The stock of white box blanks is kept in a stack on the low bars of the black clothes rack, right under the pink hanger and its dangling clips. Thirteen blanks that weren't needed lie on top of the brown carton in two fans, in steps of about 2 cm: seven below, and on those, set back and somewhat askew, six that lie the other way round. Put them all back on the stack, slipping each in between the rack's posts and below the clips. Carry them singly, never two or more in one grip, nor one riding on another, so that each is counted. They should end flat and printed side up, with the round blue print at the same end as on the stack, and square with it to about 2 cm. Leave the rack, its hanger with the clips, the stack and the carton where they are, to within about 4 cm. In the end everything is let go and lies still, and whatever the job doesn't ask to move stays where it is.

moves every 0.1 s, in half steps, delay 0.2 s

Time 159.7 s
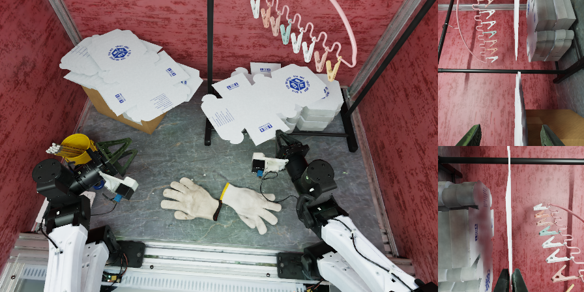C560 R549650351477501597502400502001 L446648340576501565502600496054

R543494545509562508499 L487490567517480505500
R535486550511558508499 L498488562517482505500
R525480559509548509499 L519482558515490505500
R514486565507538509499 L531476558516492503500
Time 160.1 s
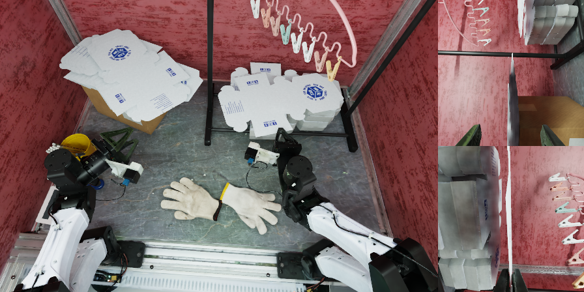C560 R553657358506506600499400506001 L445652351570503571502600494054

R510488566502526511499 L532466552518496503500
R506492562502518511499 L523456544520494503500
R504494551500512510499 L515450533522494503500
R506498535501508508499 L508450524522496503500
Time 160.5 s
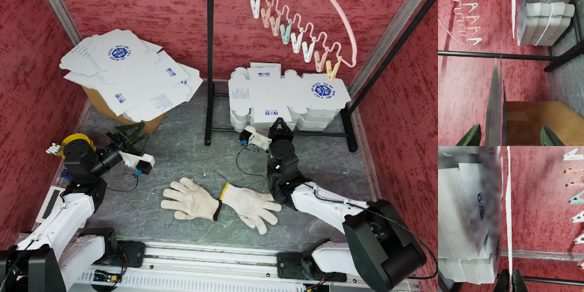C560 R553657368520507598500400507001 L451657358570506571502599489054

R505504531497506508499 L507456519518498503500
R505506529497504508499 L507462519516498503500
R503506531497504508499 L512462516516500503500
R501506529497502506499 L510464516516500503500
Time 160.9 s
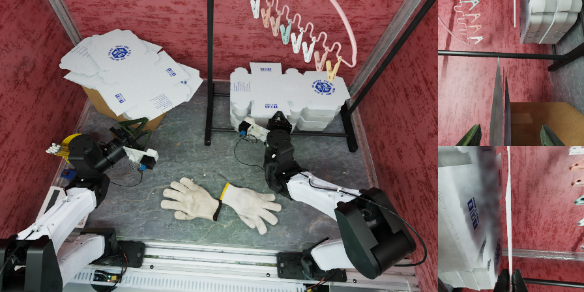C560 R554657372523510597502400509001 L453655360570505572502600491054

R498506522 L506464513516498503500
R498508522499500506499 L504460513518498501500
R498508522499498508499 L502458511518500501500
R498508524499498508499 L503456509518500501500
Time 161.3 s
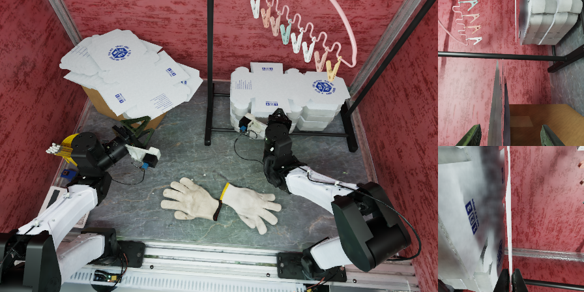C560 R555658375525512596502401512001 L454655361570506572502600490054

R497506522499498508499 L503456509516500501500
R495502517501498506499 L501458508516500503500
R494502513501498506499 L503460507516500503500
R496500512 L501464506514500502500
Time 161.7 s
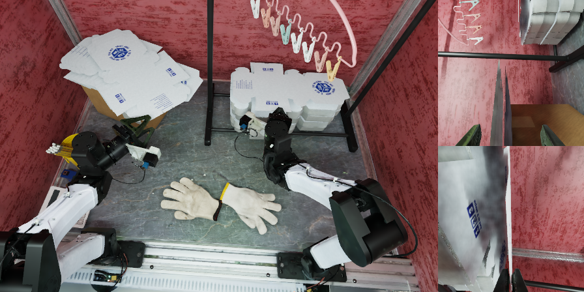C560 R555659377525514596503401514001 L454654361570505572502600492054

R496498512 L501468504514500502500
R496498512503498505499 L501472504512500502500
R496496512503498505499 L502480502510500502500
R497496508 L502486500508500501500
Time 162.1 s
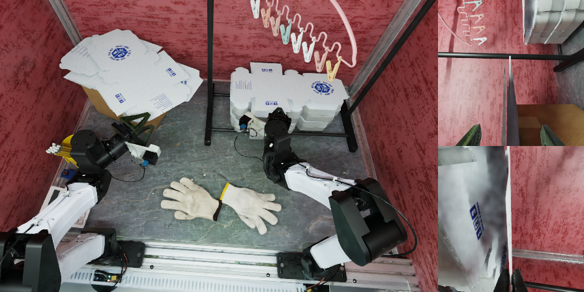C560 R555660377525515596504401514001 L454652362570503572501600495054

R497496506 L500492500
R497496504 L500496500
R498496502
R498496502
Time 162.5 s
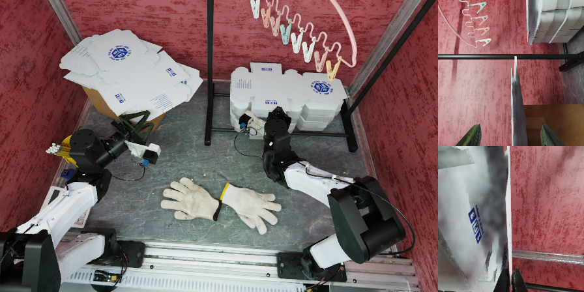C560 R555660378524515596505401514001 L454650362570501572501600498054

R500496500
hold
hold
hold
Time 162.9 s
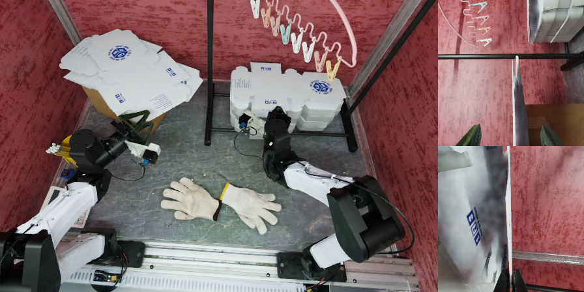C560 R555660378524514596505401513001 L454650362570501572501600499054

hold
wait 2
L500502500498500500460
L500502500498500500460
L500502500498500500463
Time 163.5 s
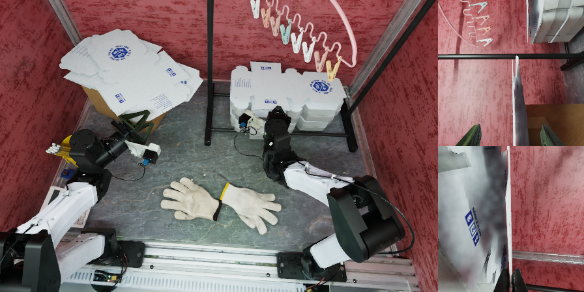C560 R555660378524514596506401513001 L454650362570501572501600499037

L500502500498500500485
hold
hold
hold
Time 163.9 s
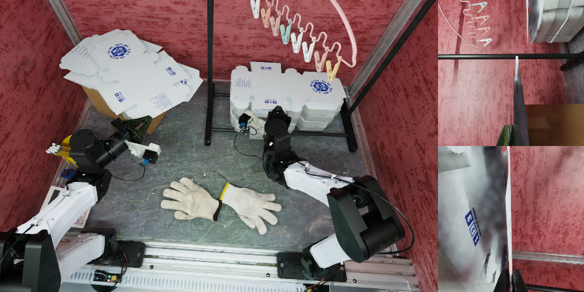C560 R555660378524514596506401513001 L454650362570501572501600499002

hold
hold
hold
hold
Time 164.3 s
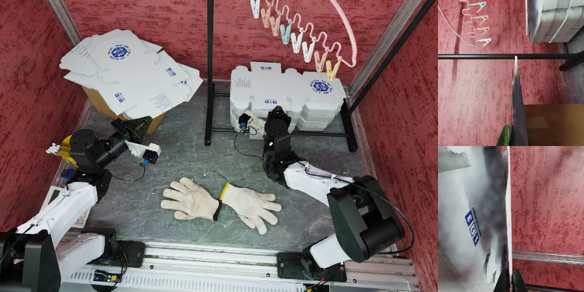C560 R555660378524514596506401513001 L454650362570501572500600498002

hold
R500500500500500500540 L500494500
R500500500500500500540 L500492500
R500516498484500501539 L500486498
R503534496465500501514 L499480496
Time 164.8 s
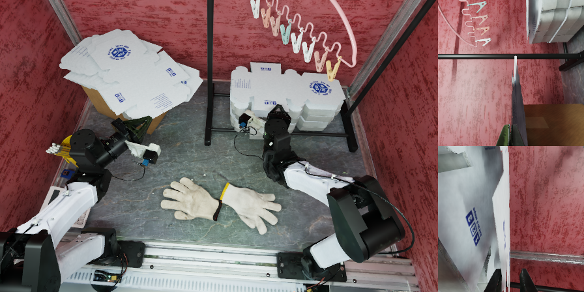C560 R555660378524514596506401513039 L454650362570501572500600498002

R505540495451500502508 L499474492
R508540489442500505500 L500472488
R508524485442500509500 L501470482500502498499
R509514481444502511500 L502470476500504500499
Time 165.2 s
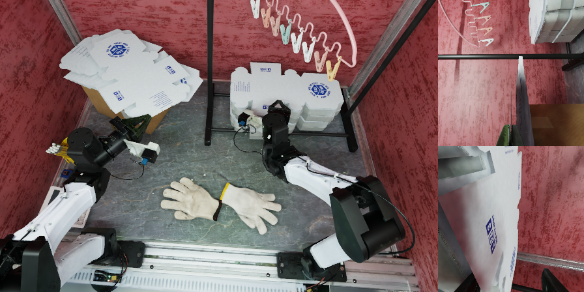C560 R554662380523529593506404528053 L454646361570500572501600499002

R506502473458504509500 L506474464498510500499
R505496466468504507500 L510480453498514500499
R499492441488504502500 L514488435496524499499
R492474426504502499500 L519496422496532499499
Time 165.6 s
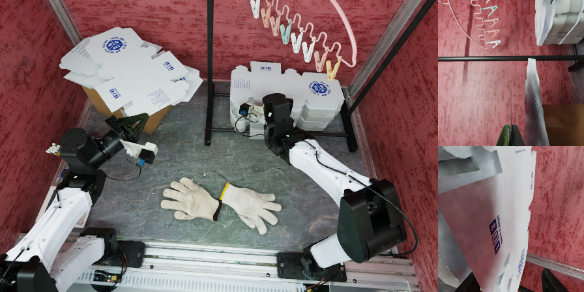C560 R555659381522545586512411544053 L455640357571498570501600501002

R491464428515502496500 L517506430494530501499
R487462429517494495500 L519518430492532501499
R485462439519486493500 L519530432488534500499
R482468438519472493500 L517536432486532502499
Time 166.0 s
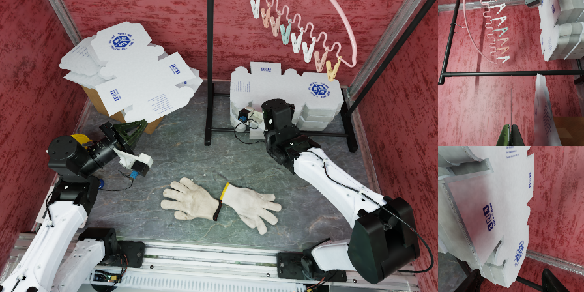C560 R552653371520541589512409540053 L457635346579496561501600505002

R474466437519462493500 L517536432486532502499
R471472443517452493500 L517536432486532502499
R464480446515444494500 L515538433486530500499
R462490445513440494500 L514540435484528499499
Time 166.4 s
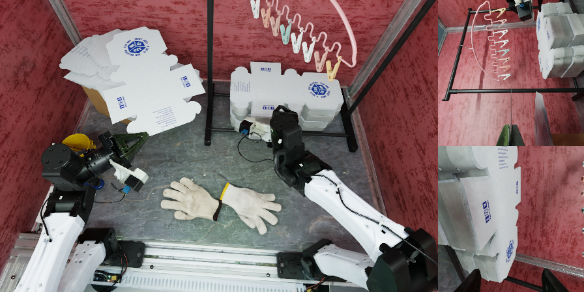C560 R551648362507532595505405531053 L460635335587496549501600505002

R462496443513438496500 L513538433484526499499
R463496441512438498500 L513532433486526500499
R459496439512436498500 L513532433486526500499
R458496436512436500500 L514534435486526502499
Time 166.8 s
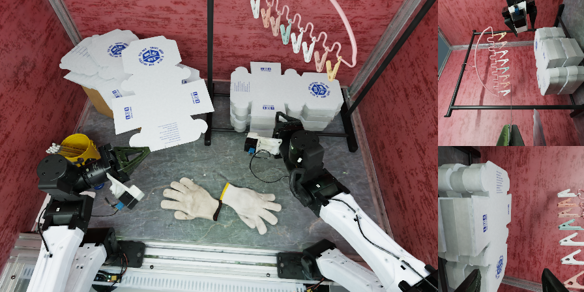C560 R547645354482524595498403524053 L462636325592497539502600504002

R456498434512434500500 L514534437486526502499
R456500432510436502500 L518532440486526502499
R456502432510436502500 L519530442489526502499
R456502430510436504500 L526530450490528500499
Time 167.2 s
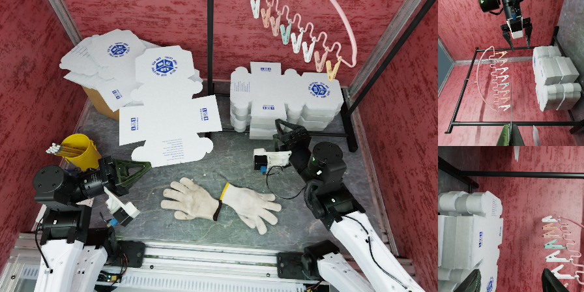C560 R545642347457516589495401515053 L464637315596498528501600504002

R459502429510436504500 L532528454492530501499
R463502427509434506500 L534528465491530503499
R465500426509434506500 L531524473493526503499
R469502426507436505500 L529524486493522503499
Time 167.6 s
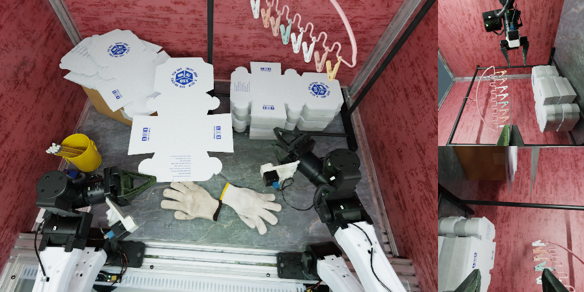C560 R541640339435509575495400507053 L469638306599498512501600503002

R473502427507436505500 L527522496493518503499
R478504436505444505500 L524520504493514503499
R480508446501450506500 L521518505498512502499
R477514464497462506500 L513514508500506502499
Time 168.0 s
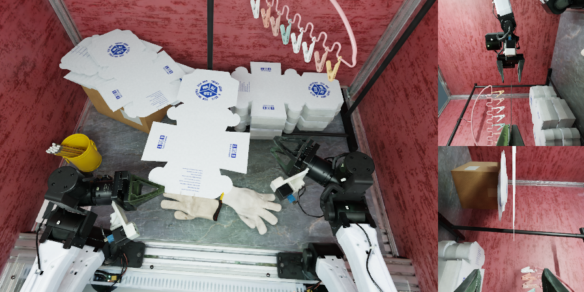C560 R539636331417501556496400497053 L474640302600500498500600498002

R477520480493472507500 L507510507
R466522495491482507500 L503510509
R459522504491488505500 L501508506
R463520504489492504500 L501508506
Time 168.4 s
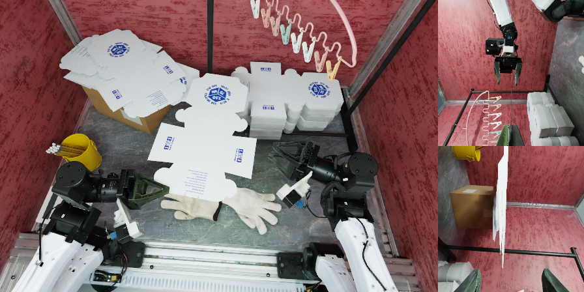C560 R536637329410499543499400495053 L475641302600500495500600498002

R472522512489500502500 L501508506
R476518512489502502500 L501508504
R476520512489502502500 L500506502
R479520515489504502500 L500506502
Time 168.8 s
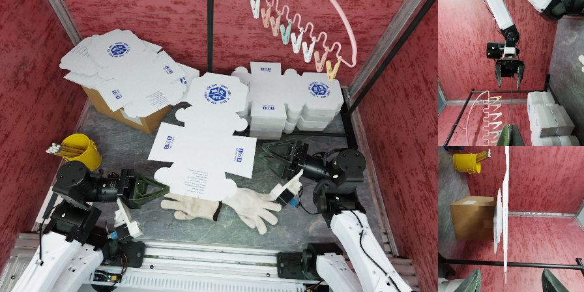C560 R530638329407498537500400496053 L475641303600500495500600498002

R488516514490506500500 L500506500
R488516512490504500500 L500506500
R486516512490504500500 L500506502
R482516511490504500500
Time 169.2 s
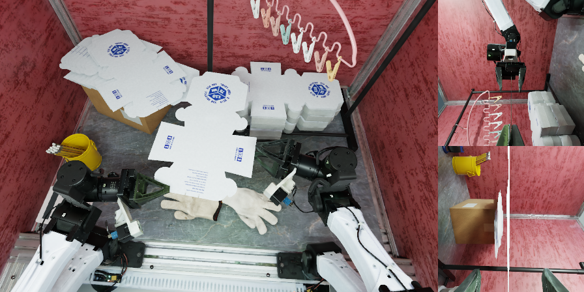C560 R527639330407498536501400497053 L475641303600500495500600499002

R484512512492504501500
R490508511494504501500
R496508510494504499500
R499506508494504499500
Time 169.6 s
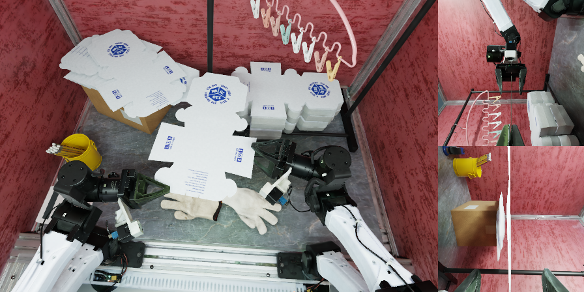C560 R525640331407499536501400499053 L475642303600500495499600499002

R499506506494504499500
R499506506494504499500
R497506504494502499500
R497506504
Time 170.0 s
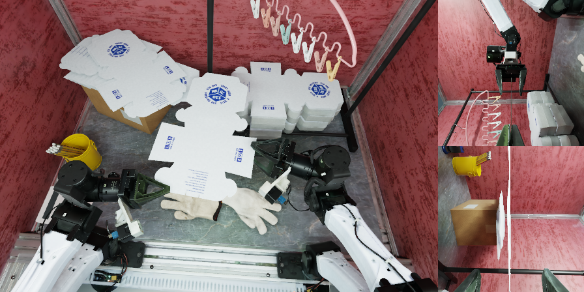C560 R525640331407499537501400499053 L475642303600501495499600499002

R500506502
R500506502
R500504500
hold
